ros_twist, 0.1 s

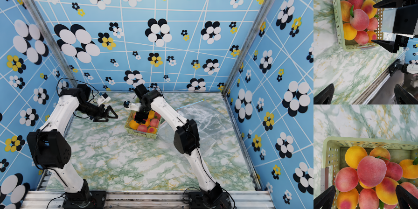R 423 54 141, 20 34 -92, 97 -20 14, 92. L 345 199 222, 5 -67 -74, -21 -73 65, 92. Camera -118 -50 904, 63 1 -77, 1 -100 0

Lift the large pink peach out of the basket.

right_twist: {linear: {x: 0.078, y: 0.065, z: -0.061}, angular: {x: 0.20, y: -0.31, z: -0.10}}
right_gripper: {position: 0.092}
left_twist: {linear: {x: 0.000, y: 0.000, z: 0.000}, angular: {x: 0.00, y: 0.00, z: 0.00}}
left_gripper: {position: 0.092}
